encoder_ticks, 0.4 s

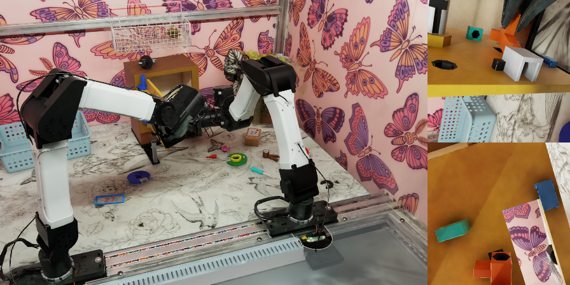R joints 12 120 57 49 -65 95, 414 -58 136, 21 97 -9, -31 -2 -95, 12. L joints -66 98 70 -27 -56 23, 290 -2 193, 89 4 -46, -42 -33 -84, 3. Camera -685 148 715, 82 -26 -51, -30 -95 0
2188,3415,2697,2607,1306,3125,12,1297,3158,2842,1746,1411,2314,3

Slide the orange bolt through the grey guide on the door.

2210,3420,2713,2645,1328,3141,0,1297,3158,2842,1746,1411,2314,2
